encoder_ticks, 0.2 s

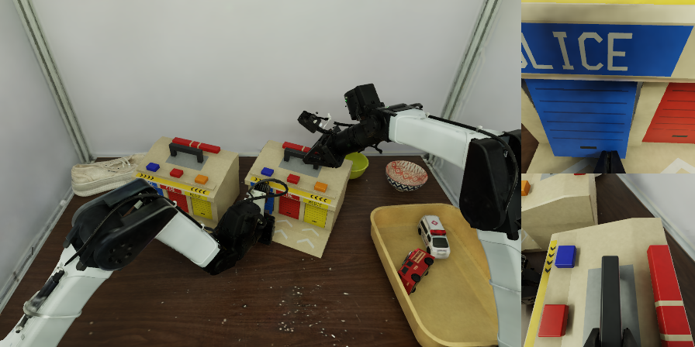R joints 20 127 113 -35 -33 -32, 507 -118 170, 33 69 -64, 90 -43 0, 14. L joints -48 140 77 43 -22 -9, 451 -8 26, 86 -40 -32, -42 -91 1, 0. Camera -177 16 669, 78 -1 -63, -1 -100 0
2277,3495,3330,1654,1673,1687,14,1502,3642,2929,2537,1802,1951,0

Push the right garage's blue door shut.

2280,3501,3336,1634,1676,1682,0,1518,3660,2976,2511,1819,1969,0
